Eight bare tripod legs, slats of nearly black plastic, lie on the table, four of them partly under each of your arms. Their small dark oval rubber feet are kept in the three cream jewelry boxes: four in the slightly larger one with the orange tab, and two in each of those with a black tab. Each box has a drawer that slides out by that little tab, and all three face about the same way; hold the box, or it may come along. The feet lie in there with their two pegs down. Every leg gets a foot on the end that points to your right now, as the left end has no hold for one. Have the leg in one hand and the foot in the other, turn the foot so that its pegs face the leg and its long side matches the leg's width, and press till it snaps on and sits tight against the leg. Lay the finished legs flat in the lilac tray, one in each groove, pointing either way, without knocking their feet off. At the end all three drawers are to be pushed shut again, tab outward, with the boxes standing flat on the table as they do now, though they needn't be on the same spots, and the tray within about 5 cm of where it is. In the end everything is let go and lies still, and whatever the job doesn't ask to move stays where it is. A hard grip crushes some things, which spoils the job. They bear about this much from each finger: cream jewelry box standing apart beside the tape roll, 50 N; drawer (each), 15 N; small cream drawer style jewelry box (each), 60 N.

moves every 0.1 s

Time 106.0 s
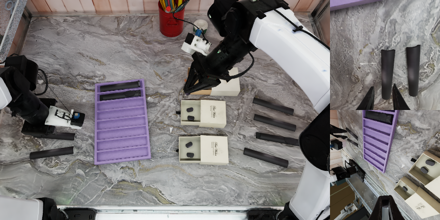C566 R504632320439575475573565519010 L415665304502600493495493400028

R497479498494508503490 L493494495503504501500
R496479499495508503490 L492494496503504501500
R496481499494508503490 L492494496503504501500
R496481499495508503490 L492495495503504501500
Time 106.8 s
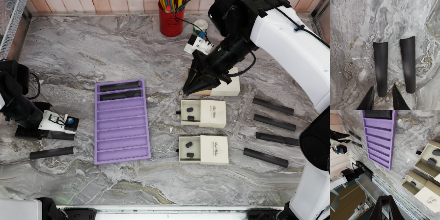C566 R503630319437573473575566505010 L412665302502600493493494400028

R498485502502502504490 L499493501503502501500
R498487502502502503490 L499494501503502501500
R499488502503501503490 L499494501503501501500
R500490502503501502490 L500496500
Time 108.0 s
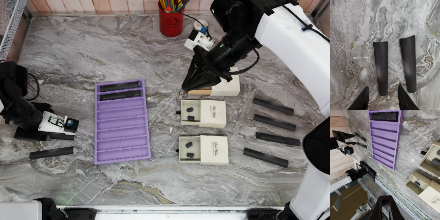C566 R502625319434571475572569505010 L412666302501600496491496400043

R501502500 L498525501
R501502500 L497520503
R501502500 L497516505
R500502500 L497513505
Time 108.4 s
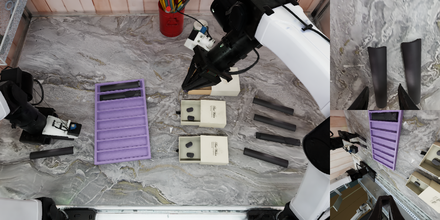C566 R502625320434571475572569505010 L411671301501600496491496400043

R500502500 L498513503
R500502500 L498510502
R501502500 L499509501
R500502500 L499507501
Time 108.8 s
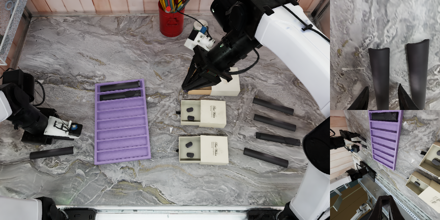C566 R502625320434571475572569505010 L411673302501600497491497400043

R500502500 L499507500
L499507500
R500502500 L499507500
R501502500 L499507499
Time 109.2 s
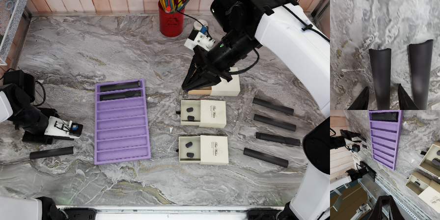C566 R502625320434571475572569505010 L411674302501600497491497400043

L500508499
R500502500 L500509499
L500508499
L500507499
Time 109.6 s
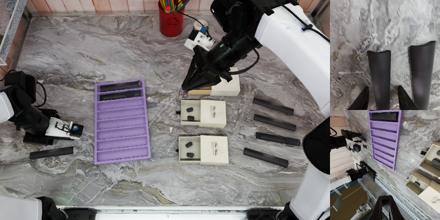C566 R502625320434571475572569505010 L411675302501600497491497400043

L499505499
L500505499
L500505499
L500505499
L499505499
L499505499
R500502498 L500505499498500500460
R500503496 L500505499498500500460
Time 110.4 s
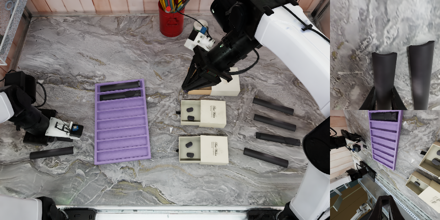C566 R503626319434571475573569505010 L411675302501600497491497400021

R499502495 L500505500498500500478
R499500495 L500505500498500499481
R498496494 L500505500498500500481
R497494493 L500505500498500500481
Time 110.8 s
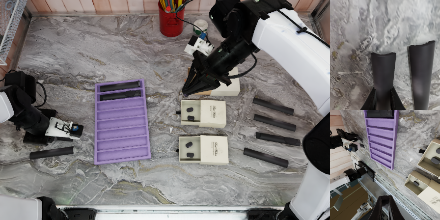C566 R503629318435571473573568502010 L411675302501600497491497400020

R497491492503500501490 L500494500
R497488492504500502490 L500483500
R497488492504500502490 L508471500498499497490
R497488493504500502490 L516460502499498495490
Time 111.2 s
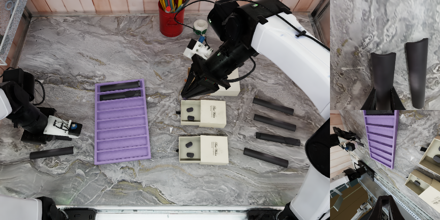C566 R502630317435571473574568502010 L411673302501600495491495400020

R497489494504500501490 L521458501500498494490
R498489494503500501490 L532461498499497490490
R498489494503500501490 L541466495498496487490
R498489493503500502490 L545469495497495485490
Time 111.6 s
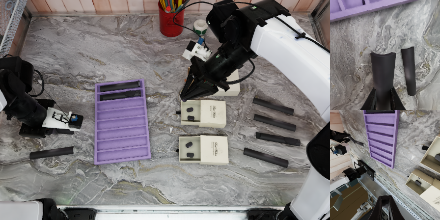C566 R502630315436571472574568502010 L418661303507600496492497400020

R498489493504500502490 L549473497498494484490
R498489493504500502490 L551476498498494482490
R497488494504500502490 L553479499499493482490
R497489494503500502490 L554482500499493481490
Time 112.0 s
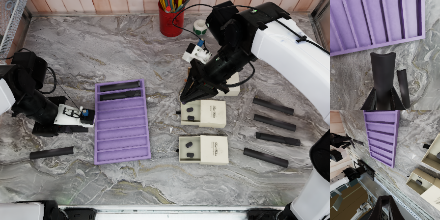C566 R501630314435571472574568503010 L432656302520598494494495400020

R498489494503500501490 L556484502500492481490
R498490493503500501490 L555486503500492481490
R498489493504500502490 L556488504501492480490
R498489493504500502490 L556489504502492480490
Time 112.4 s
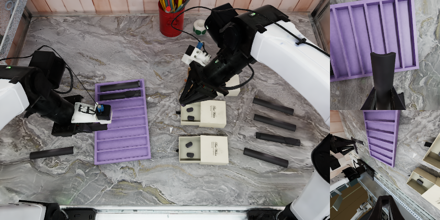C566 R501631312436571472574568502010 L447654302534594494498495400020

R498489494504500502490 L556490504501492480490
R497489494504500502490 L556489505502492480490
R497490494503500501490 L556489506502492479490
R497490494503500501490 L556488506502493479490
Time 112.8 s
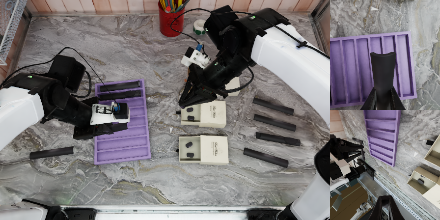C566 R500631311436571472574568503010 L462654301547588496502494400020

R498489494503500501490 L557486507502493479490
R499490494504500502490 L557483509503493479490
R499489494504500502490 L556482508503493479490
R498489494504500502490 L553480509503493479490
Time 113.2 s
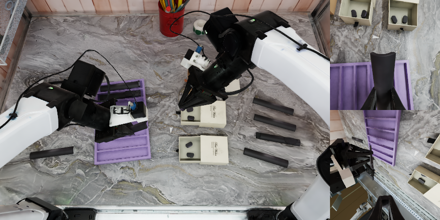C566 R500631310436571472574568503010 L476654301559581499506494400020

R497489495504500502490 L549478509504494480490
R498490495503500501490 L543478509504495482490
R498490496503500501490 L532479508503497486490
R499489497503501501490 L528480507503498487490
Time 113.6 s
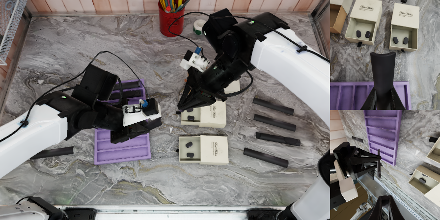C566 R500631309436571472574568503010 L486651302567574503511494401020

R499490497503501502490 L525481506503498488490
R499489496504500502490 L524483503503499489490
R497492496504500502490 L518486502502500491490
R495495497503500502490 L514486502502501493490
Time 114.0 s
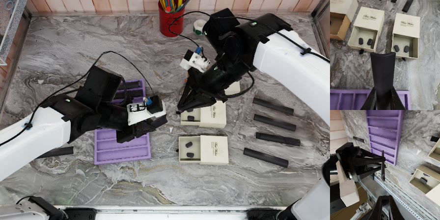C566 R499630308435571474573568504010 L490650303570571505513494401020

R494501498 L511487502502501494490
R495505499 L511487501502502494490
R494506499 L511487501502502494490
R494507499 L511487501503502494490
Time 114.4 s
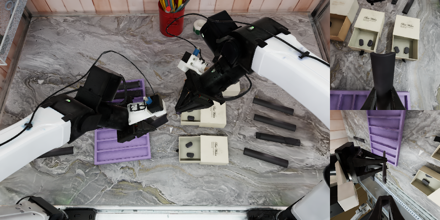C566 R498631307435571474573569504010 L490650303571570505513494401020

R495505500 L509488501502502495490
R497503501 L506490502502501496490
R499501502 L503493502502500498490
L502494502
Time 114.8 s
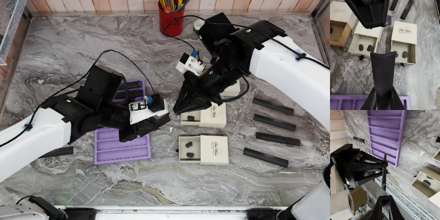C566 R497632307434571474573569504010 L492648302574567505512494401020

L501496502
L500498502
hold
hold
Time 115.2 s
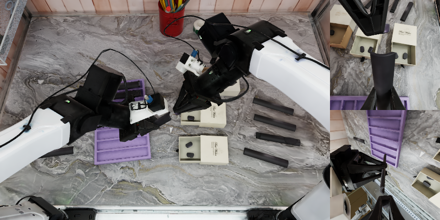C566 R497632307434571474572569504010 L493647303574567506512496401020

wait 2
L499502500
L499502500
R498500497 L499502500
R497500494 L499502500
R496499492 L499502500
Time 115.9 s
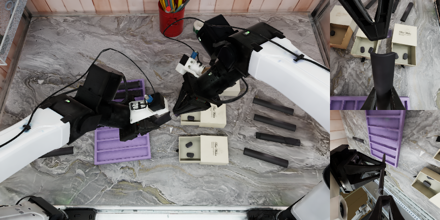C566 R497633306435571474573568503010 L493646303575566506512496401020

R496496492 L499502500
R496495496 L499502500
R496495498
R497497499
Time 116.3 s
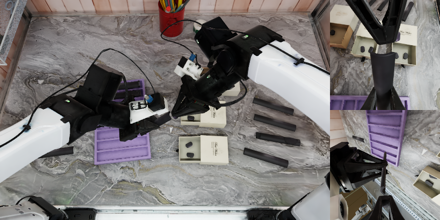C566 R496633305435571474573568504010 L492647303574567506512496401020

R498497499
R499497499
R499498499
R499498499
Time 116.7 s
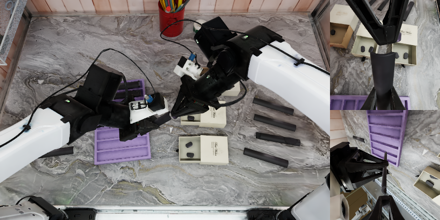C566 R496632305435571474573568504010 L492647303574567506512496401020

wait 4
R502499502
R503497504
R504497505
R502498504
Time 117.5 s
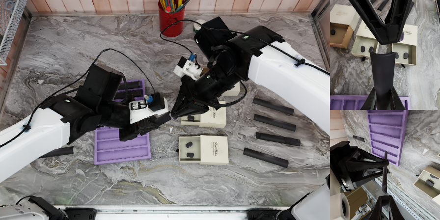C566 R496632305435571474573568504010 L492647303574567506512496401020

R500498503
R499498504
R499498504
R500498504
R500498505
R500498505
R500498504
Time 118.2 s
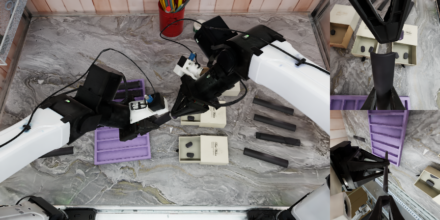C566 R496632305435571474573569504010 L492647303574567506512496401020

R500500503
R501502501
R501503501
R500503501
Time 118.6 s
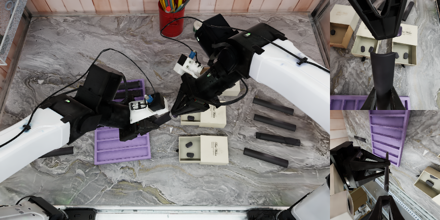C566 R496631305434571475572569505010 L492647303574567506512496401020

R500503501
R499502500
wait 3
R501501501
R502502504
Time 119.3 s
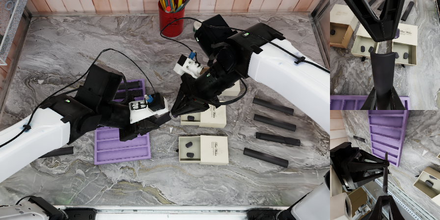C566 R496632306435571474573569505010 L492647303574567506512496401020

R501502503
R499502501
R498501499
R498500499
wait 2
R498500499
R498500499
hold
R497500498
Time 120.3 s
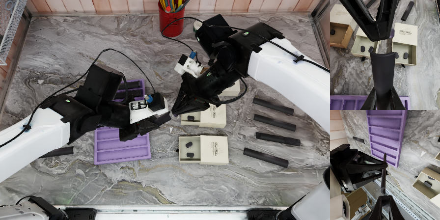C566 R496632307435571474573568504010 L492647303574567506512496401020

R495499496
R495500495
R496501495
R497502495
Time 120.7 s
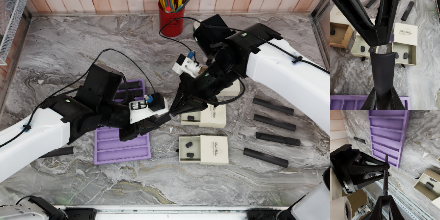C566 R495632307434571475572569505010 L492647303574567506512496401020

R498503496
R498505495
R498506495
R498505495
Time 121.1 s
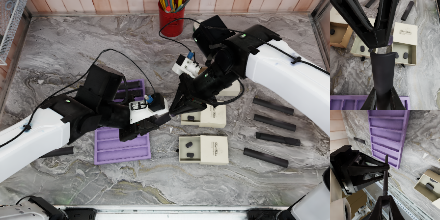C566 R495633307434571475572569505010 L492647303574567506512496401020

R498504495
R498503496
R498503496
R498503496
R498503496
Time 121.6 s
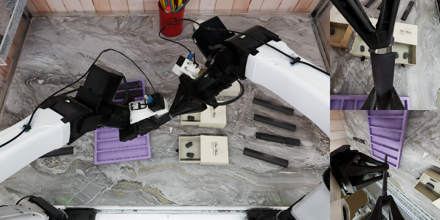C566 R495633306434571475573569504010 L492647303574567506512496401020

R498502497
R499500498
hold
hold
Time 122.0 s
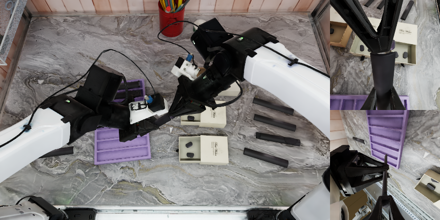C566 R494634306434571474573569504010 L492647303574567506512495401020

L501498501
R500498499 L501498501
R500498499 L501498501
R500498499 L501499501
R500498499 L501498501
R500498499 L501498501
L501499501
L501499501
L501499501
L501498501
L501499501
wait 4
R499503500
R498506500
R497509500
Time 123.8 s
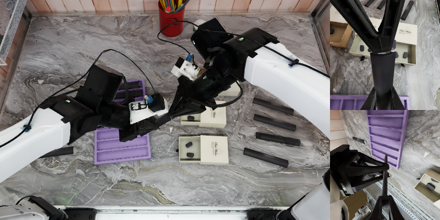C566 R494634306434571475573569504010 L492647303574567506512495401020

R495511500
R494512500 L501498501
R493512499
R494511500
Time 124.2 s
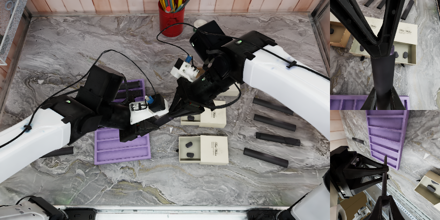C566 R494635306434571475573569504010 L492648303573568506512495401020

R494510500 L500498501
R497506500 L501497502
R498504501 L501497502
R500501502 L501497502
R502499502 L501497502
R501500502 L501497502
R501500502 L501497501
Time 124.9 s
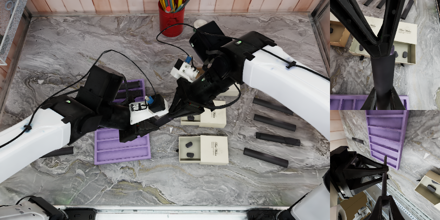C566 R494635306434571475573569504010 L492648302573568505512495401020

R501500503 L501498501
R501500503 L501498501
R501500503 L501498501
R500501502
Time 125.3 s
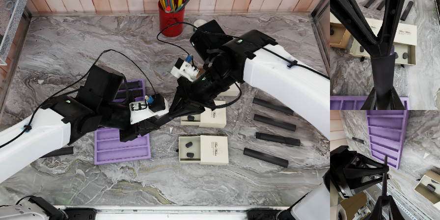C566 R494635306434571475573569504010 L493647303574567506511496401020

R500502502
R499503502
R499503502
R499503501500500500522
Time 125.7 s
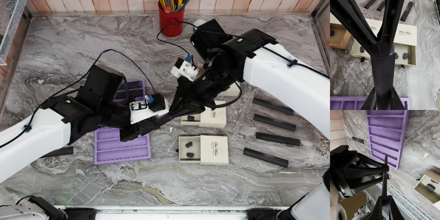C566 R494635306435571475573568505012 L493647303574567506511496401020

R499503501500500500522
R499503501500500500518
R500502501 L497504497
L496507495496500502490
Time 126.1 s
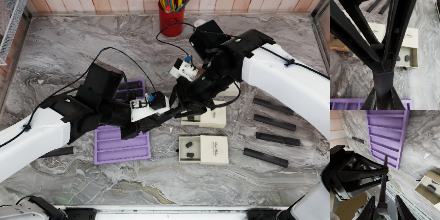C566 R493635306434571474572569504031 L494645304575565507511498401020

L496506495496500502490
L497506495497500502490
R502500500 L498505495497500501490
R506495501 L497505496
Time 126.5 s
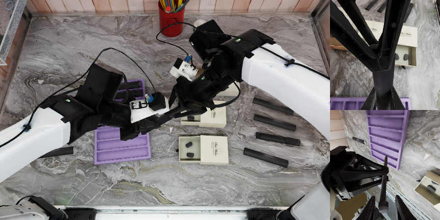C566 R493635306434571474572569505031 L493646303575566506511497401020

R511490501 L496506497
R519480503 L495508497
R525471504 L494509497
R524476511502507498500 L490512500498500504490
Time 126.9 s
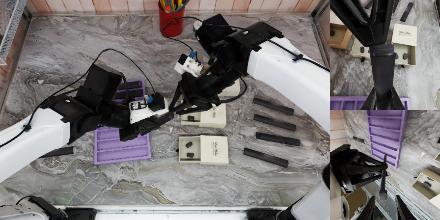C566 R496632307435571474573569505031 L493647303575566506511496401020

R520487512503513495500 L487512505499501506490
R515498514504519493500 L485513509498501510490
R513506520504524491500 L484511513499501512490
R511511527505527490500 L482511515500501513490
